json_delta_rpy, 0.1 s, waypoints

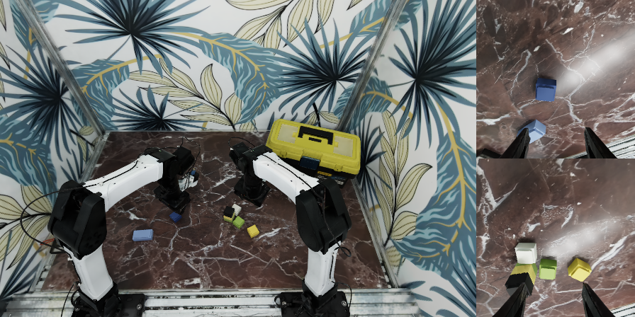R 305 -124 105, 1 1 -100, -54 -84 -1, 55. L 287 137 98, -6 4 -100, -60 -80 0, 57. Camera -125 -67 881, 62 -2 -78, -1 -100 1

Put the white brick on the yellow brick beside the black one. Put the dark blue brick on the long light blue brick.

{"right": {"position": {"x": 10.5, "y": 34.8, "z": -10.0}, "rotation": {"roll": -1.1, "pitch": 2.5, "yaw": -1.4}, "grip": 0.60}, "left": {"position": {"x": 5.1, "y": 9.9, "z": -30.0}, "rotation": {"roll": -1.9, "pitch": -2.6, "yaw": -6.3}, "grip": 0.62}}
